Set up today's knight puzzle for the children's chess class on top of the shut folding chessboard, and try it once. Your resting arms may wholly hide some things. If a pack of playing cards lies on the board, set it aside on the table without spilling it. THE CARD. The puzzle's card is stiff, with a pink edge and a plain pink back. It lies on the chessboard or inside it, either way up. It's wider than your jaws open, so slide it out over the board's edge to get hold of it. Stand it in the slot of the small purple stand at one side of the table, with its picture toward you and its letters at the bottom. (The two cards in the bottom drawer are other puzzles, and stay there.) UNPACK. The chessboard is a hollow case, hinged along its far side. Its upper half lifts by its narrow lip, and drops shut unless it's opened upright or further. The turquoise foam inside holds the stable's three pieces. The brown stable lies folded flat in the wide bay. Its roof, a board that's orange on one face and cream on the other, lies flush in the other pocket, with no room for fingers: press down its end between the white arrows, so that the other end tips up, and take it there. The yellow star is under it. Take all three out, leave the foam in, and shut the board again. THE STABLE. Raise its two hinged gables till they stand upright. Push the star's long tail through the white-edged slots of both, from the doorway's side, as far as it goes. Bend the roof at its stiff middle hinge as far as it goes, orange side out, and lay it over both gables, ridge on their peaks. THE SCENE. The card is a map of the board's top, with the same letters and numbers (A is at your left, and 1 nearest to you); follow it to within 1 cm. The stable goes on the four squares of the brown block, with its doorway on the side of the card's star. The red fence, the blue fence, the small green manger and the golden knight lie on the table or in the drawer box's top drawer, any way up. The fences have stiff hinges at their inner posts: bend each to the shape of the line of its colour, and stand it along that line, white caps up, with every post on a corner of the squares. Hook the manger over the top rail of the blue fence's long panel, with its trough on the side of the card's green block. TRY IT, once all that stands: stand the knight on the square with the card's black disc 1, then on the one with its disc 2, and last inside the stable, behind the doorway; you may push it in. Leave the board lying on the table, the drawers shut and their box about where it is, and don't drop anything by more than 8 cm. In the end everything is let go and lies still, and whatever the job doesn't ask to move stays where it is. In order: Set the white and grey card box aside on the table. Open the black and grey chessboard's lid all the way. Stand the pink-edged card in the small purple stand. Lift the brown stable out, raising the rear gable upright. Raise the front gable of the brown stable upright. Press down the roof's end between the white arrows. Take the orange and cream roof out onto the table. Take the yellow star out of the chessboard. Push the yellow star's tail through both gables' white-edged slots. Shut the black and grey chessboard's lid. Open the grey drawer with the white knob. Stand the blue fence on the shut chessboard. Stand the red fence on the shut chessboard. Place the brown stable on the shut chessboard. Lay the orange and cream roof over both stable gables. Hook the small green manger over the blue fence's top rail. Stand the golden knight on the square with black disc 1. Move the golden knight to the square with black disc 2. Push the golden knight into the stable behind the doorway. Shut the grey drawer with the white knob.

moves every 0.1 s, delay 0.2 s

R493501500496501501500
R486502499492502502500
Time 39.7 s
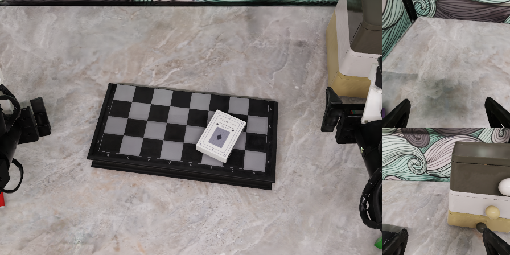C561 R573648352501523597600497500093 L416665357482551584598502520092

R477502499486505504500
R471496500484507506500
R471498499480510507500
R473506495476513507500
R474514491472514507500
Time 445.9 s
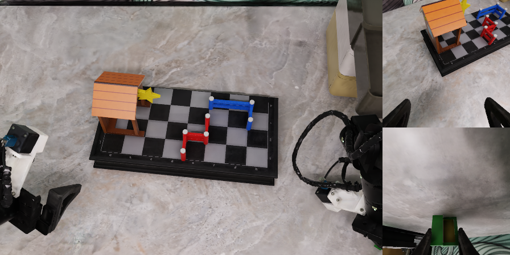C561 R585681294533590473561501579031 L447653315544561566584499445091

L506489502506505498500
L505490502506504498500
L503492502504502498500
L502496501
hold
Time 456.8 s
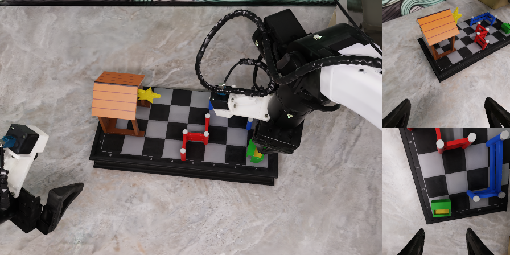C561 R533658333485599507527498596051 L449650315548557567581500442091

R499501497
R499500498
hold
hold
hold
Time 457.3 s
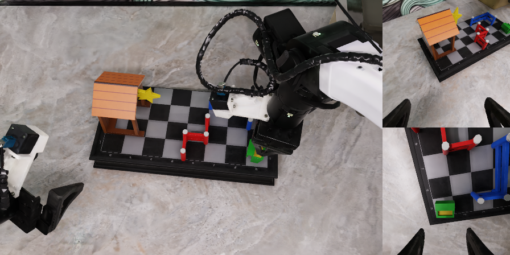C561 R532659332483598504527501596051 L449650315548557567581500442091

hold
R500507501
R500515500
R500522499
R501527498
R500526499
R499522501
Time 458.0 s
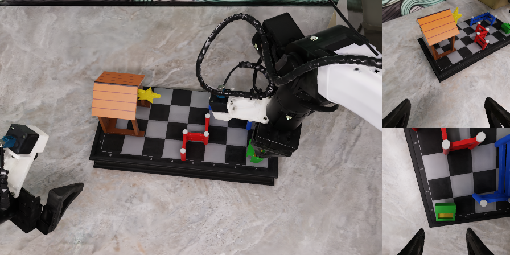C561 R532663332483599503527502596051 L449650315548557567581500442091

R499519501
R499519501
R500516500
R500513499
R500509499
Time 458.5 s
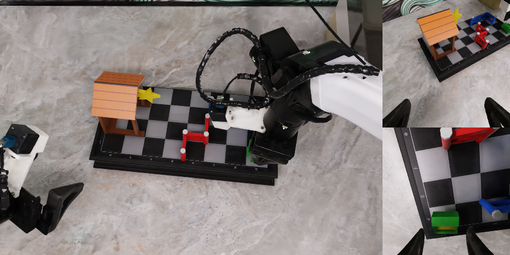C561 R532669332483598503527502596051 L449650315548557567581500442091

R501507498
R501507498
R502507497
R502507496
R502506497
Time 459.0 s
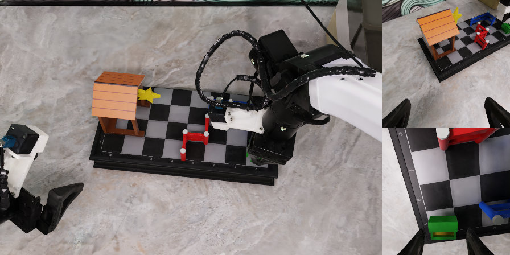C561 R532670333482598504527501596051 L449650315548557567581500442091

R501503499
hold
hold
R501500500500500499460
R501500500500500499460
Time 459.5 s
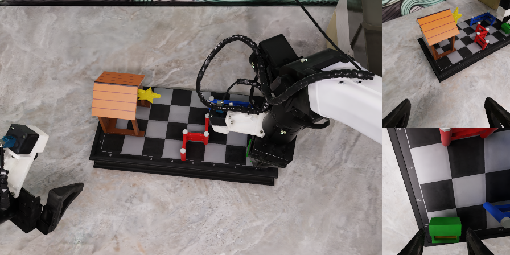C561 R532671332483598504528501596051 L449650315548557567581500442092

R501500500500500499467
R501500500500500499470
R501500500500499499470
R501500500500499499470
hold
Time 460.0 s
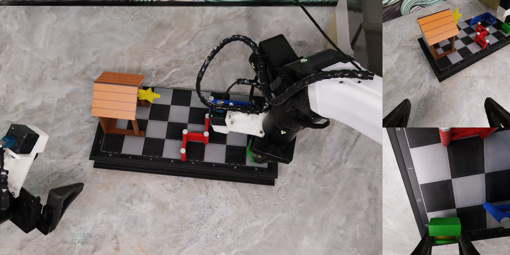C561 R532671332483598504528501596031 L449650315548557567581500442092

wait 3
R500493500
R500486501
R500472501
R498459501
R496452502501503502490
R496450500501506502490
R493457504501519502490
R489464509501531502490
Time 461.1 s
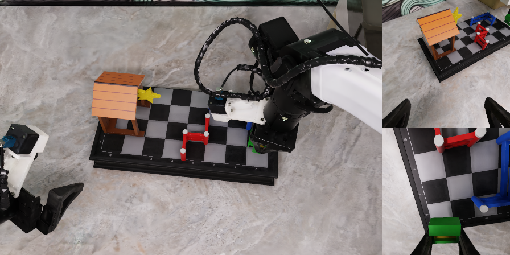C561 R532661334484599504529501596031 L449650315548557567581500442092

R486471513501541502490
R485478517500547502490
R485489520499550502490
R487497520498551501490
R487502521499552501490
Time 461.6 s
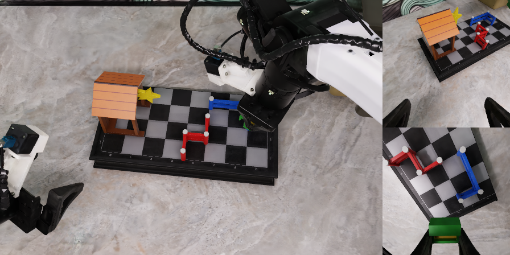C561 R527651340487599511566500575031 L449650315548557567581500442092

R486504521500552502490
R486507522502552502490
R486510523502552502490
R489509520502545502490
R491507517503538502490
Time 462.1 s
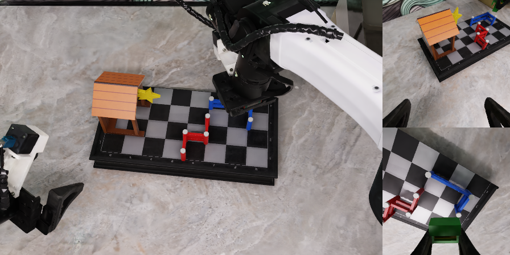C561 R522656348496599514597500525031 L449650315548557567581500442092

R495503511503528501490
R496498509503520501490
R497495507503513501490
R498495505503508501490
R498495504502505501490
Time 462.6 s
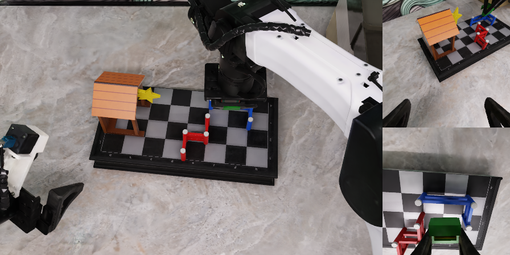C561 R520660352501599515600500493031 L449650315548557567581500442092

R498495503502503500490
R498495503
R498495503
R498496503
R499497502
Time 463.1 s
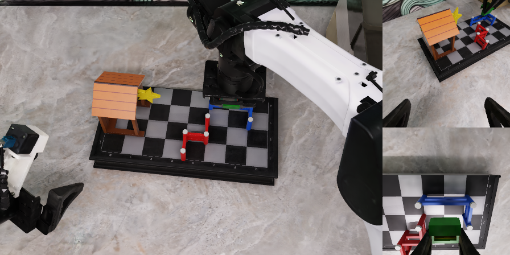C561 R519659353502599516599500489031 L449650315548557567581500442092

R499498502
R500499501
hold
hold
hold
